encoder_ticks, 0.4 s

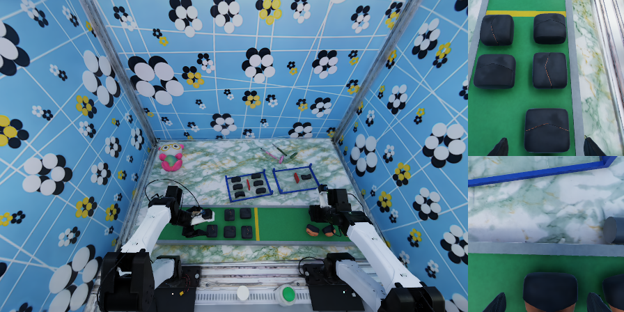R joints 2 52 29 -38 1 0, 227 -304 81, 48 0 -87, 0 -100 0, 66. L joints -1 68 38 -59 45 89, 163 181 106, -2 -71 -71, -100 1 1, 63. Camera -112 64 893, 63 0 -77, -1 -100 -1
2065,2641,2379,1617,2058,2053,66,2039,2816,2480,1376,2565,3056,63

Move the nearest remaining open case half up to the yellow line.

2062,2646,2380,1623,2062,2056,66,2039,2816,2480,1376,2565,3056,63
